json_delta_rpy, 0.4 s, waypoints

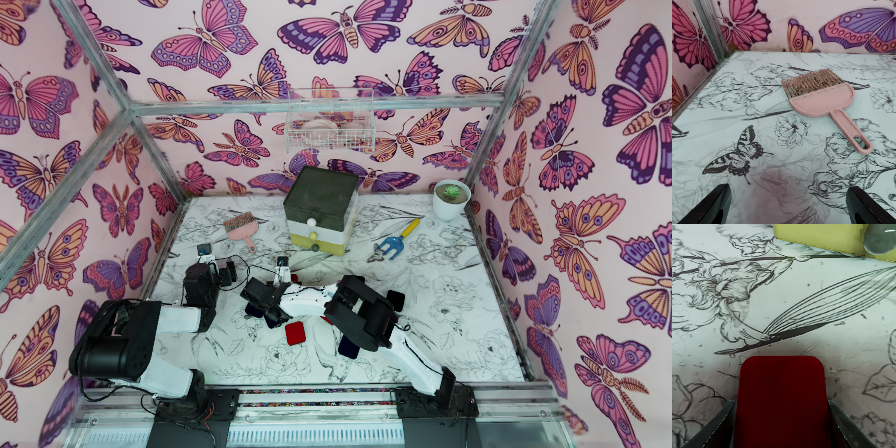R 329 102 18, 72 -1 -69, -3 -100 -1, 59. L 381 324 88, 91 18 -37, 17 -98 -6, 75. Camera -126 -66 895, 63 1 -78, -1 -100 -2

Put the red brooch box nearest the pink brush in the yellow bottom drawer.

{"right": {"position": {"x": -1.0, "y": -1.6, "z": 1.2}, "rotation": {"roll": -0.4, "pitch": 0.2, "yaw": 0.5}, "grip": 0.54}, "left": {"grip": 0.71}}
